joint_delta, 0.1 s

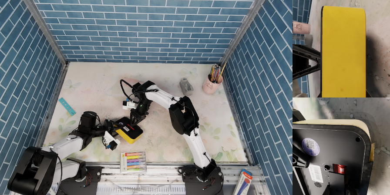R joints 40 135 111 -77 -45 -14, 245 50 66, -56 45 -69, 50 -47 -72, 20. L joints -14 71 15 12 47 107, 216 121 63, 28 -83 -48, -44 34 -83, 41. Camera -98 -5 909, 52 -2 -85, 0 -100 2

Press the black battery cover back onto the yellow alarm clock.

R503496477529497506498 L500500500500500500459
